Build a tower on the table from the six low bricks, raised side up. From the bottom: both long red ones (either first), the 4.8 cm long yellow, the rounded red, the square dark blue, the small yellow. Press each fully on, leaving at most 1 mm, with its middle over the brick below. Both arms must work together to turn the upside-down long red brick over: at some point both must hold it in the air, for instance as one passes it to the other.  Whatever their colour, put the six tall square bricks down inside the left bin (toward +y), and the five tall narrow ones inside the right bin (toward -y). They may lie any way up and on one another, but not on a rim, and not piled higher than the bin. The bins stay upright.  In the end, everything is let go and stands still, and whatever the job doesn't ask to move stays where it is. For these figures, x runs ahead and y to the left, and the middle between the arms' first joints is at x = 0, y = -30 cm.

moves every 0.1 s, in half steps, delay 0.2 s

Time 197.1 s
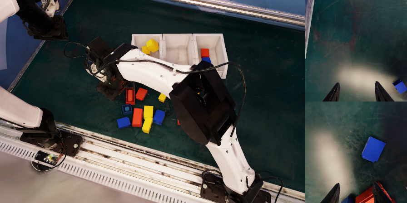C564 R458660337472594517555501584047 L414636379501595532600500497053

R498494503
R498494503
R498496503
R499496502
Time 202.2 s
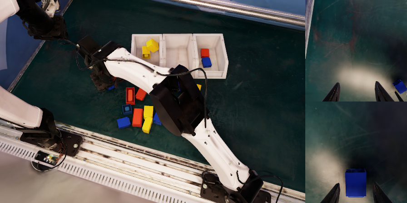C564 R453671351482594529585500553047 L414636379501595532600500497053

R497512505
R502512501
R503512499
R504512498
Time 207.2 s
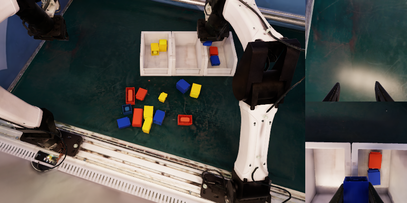C564 R547649387501595532600499501031 L414636379501595532600500497053

R503460515509500505490
R499466511509498505490
R493472508509498505490
R493476508509498505490
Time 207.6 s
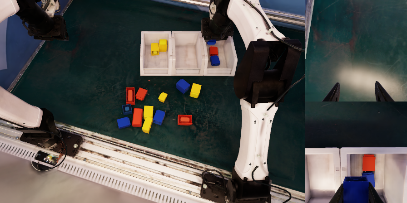C564 R550649388501595532600499499031 L414636379501595532600500497053

R493482508509498505490
R494476510509498505490
R493468512511498504490
R492462514511498504490
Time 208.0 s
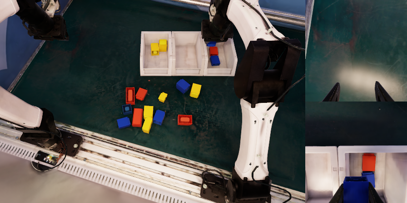C564 R551651387501595530600499499031 L414636379501595532600500497053

R492464514511498504490
R492462514511498504490
R490462513511498504490
R490464513511498504490
R493464512511498504490
R494466510510498503490
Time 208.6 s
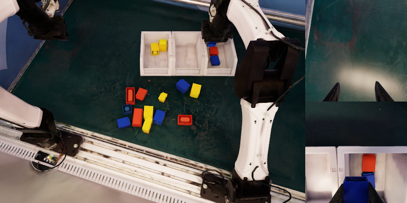C564 R550651388501595531600500499031 L414636379501595532600500497053

R496468507508498502490
R497468505508500502490
R498474503
R499484502
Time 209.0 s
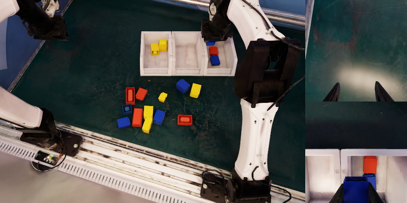C564 R550649389499594533600501500031 L414636379501595532600500497053

R500496500
R500504500
R501506498
R501508498
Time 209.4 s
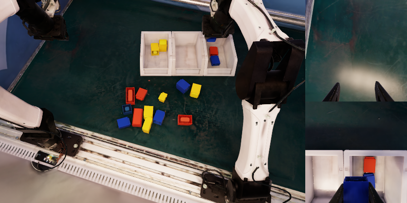C564 R550646389499593536600501500031 L414636379501595532600500497053

R501506498
R501506498
R501506498
R501506498
R501506498
R501506498
R527506490488502498490
R555508481477502496490
R559538485477502496490
R552588486477502496490
R525606477474498497490
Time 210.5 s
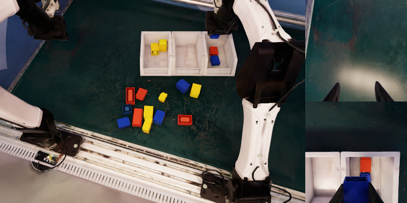C564 R556641391500593537600501497031 L414636379501595532600500497053

R506620490478496499490
R495618504487494499490
R496608502489496499490
R496598495489496499490
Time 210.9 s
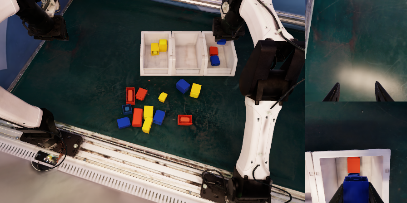C564 R560653390501596530600500495031 L414636379501595532600500497053

R496572495491496500490
R496550495491496500490
R496542495491496500514
R495542493491496500510
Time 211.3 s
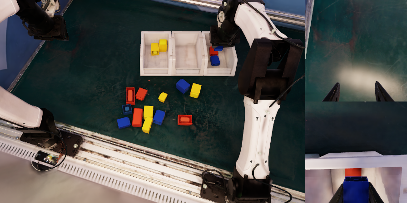C564 R560660390501596528600500496031 L414636379501595532600500497053

R496540491491496500509
R496538491491496500500
R495524488491498500500
R496504486494498499500
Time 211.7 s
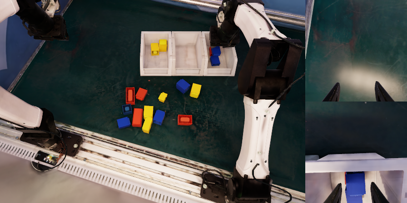C564 R560662390501596528600500496041 L414636379501595532600500497053

R496458486498498499500
R496422486503498499500
R494380487510498499500
R492342493517496498500
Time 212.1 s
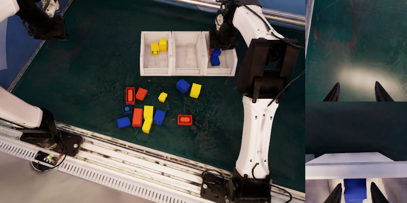C564 R560663388501597525600500497041 L414636379501595532600500497053

R492358493516496500507
R472378472513484498507
R453414445505472496500
R452444443499472495500
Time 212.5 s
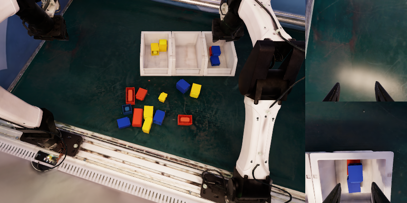C564 R560648390501595532600499498047 L414636379501595532600500497053

R444460441498466496500
R445472439496464495500
R457478443498470496500
R450474446500466496500
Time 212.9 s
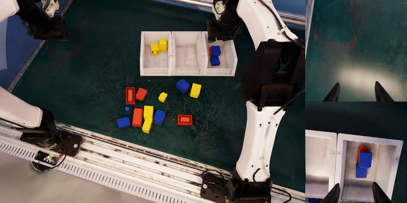C564 R552646380499596526599498514047 L414636379501595532600500497053

R447472444502464497500
R454472451503468499500
R449474448503464499500
R447478444502462501500
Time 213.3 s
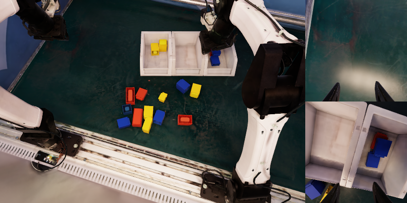C564 R545648370497598521595497531047 L414636379501595532600500497053

R452480447502466501500
R447482444502464501500
R443484442502462504500
R452484447502468504500
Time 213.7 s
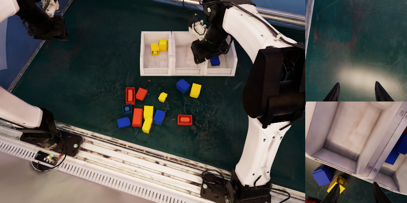C564 R538649363494598517589498546047 L414636379501595532600500497053

R451484449502466504500
R454484455504470505500
R459484458502472504500
R468490468503478502500
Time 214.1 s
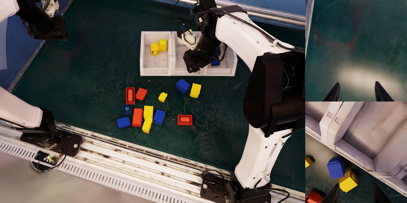C564 R531651355490599514580499560047 L414636379501595532600500497053

R477496475505484503500
R482502478503488502500
R485498482505490503500
R485490489505492503500
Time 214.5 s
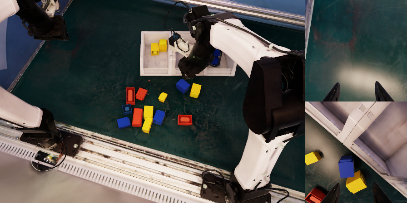C564 R528654350489599512574500567047 L414636379501595532600500497053

R488490489504494505500
R491490488502496504500
R493496484
R494498483
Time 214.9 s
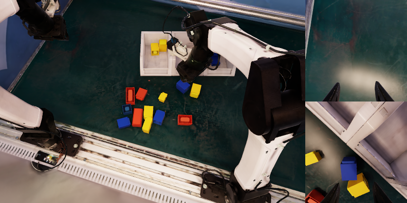C564 R527656350488599512572500569047 L414636379501595532600500497053

R495492485
R494484490
R492478493
R493478492
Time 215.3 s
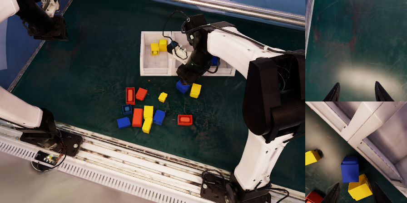C564 R527658349488599511572501569047 L414636379501595532600500497053

R493478492
R492478491
R494482490
R496490491
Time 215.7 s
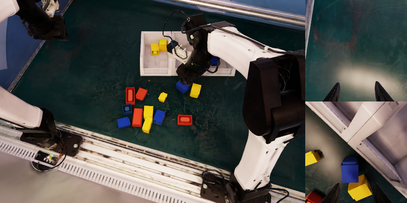C564 R526657349487598513572500569047 L414636379501595532600500497053

R500498491
R501504494
R501504494
R502504497
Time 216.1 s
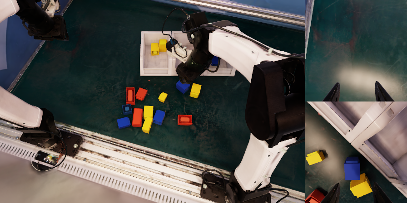C564 R526655349486598514571500570047 L414636379501595532600500497052

R502504497
hold
hold
hold
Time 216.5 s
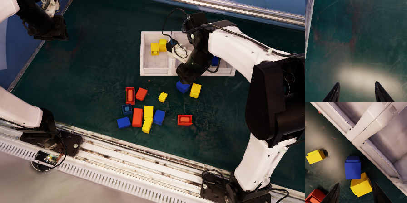C564 R526655348487598513571500570047 L414636379501595532600500497052

hold
R492522502500498500500
R485542505504496500500
R485552505
R490552510504498500500
R495544518
R496542519
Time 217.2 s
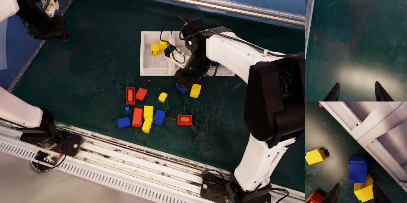C564 R524660346487598512570501571047 L414636379501595532600500497052

R498542512502500501500
R499542511
R499532511
R499524511
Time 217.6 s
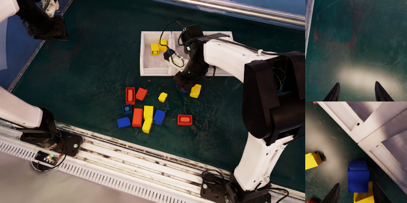C564 R524665346486598513570501571047 L414636379501595532600500497052

R499516511
R499516511
R500516509
R500516509
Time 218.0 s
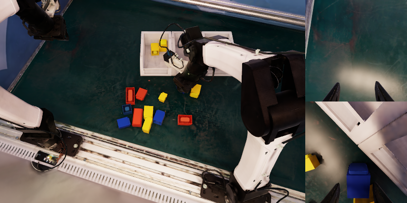C564 R524666346486598513570500571047 L414636379501595532600500497052

R501514507498502499460
R501508505498502499460
R501502503498502499470
R502500501498502499470
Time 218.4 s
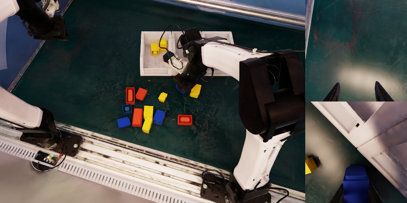C564 R524668347486598513570501571031 L414636379501595532600500497052

R503486499498502499470
R505472496
R503434495
R503398499
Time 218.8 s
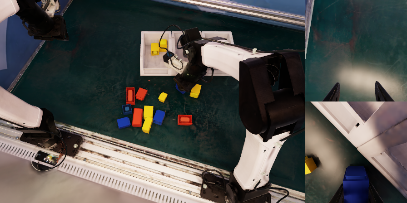C564 R524667346487598511570501571031 L414636379501595532600500497052

R496360507501506498490
R494336506503510499490
R479362516505524499490
R468402521505538499490
